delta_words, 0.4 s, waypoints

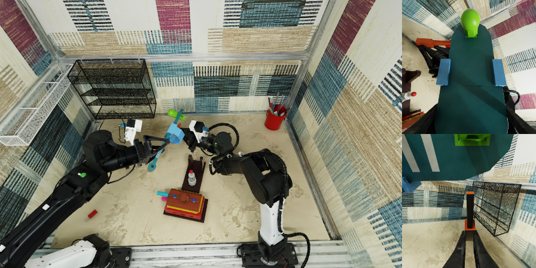R -97 612 518, -91 -24 34, 38 -15 92, 11. L -131 528 383, 86 19 47, 35 -89 -29, 78. Camera 881, -1 77 63, 100 2 0

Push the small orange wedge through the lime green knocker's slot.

R right 3 up 23 near 4 tipaway 1 tipleft 2 close 11 L right 0 tipaway 0 close 41
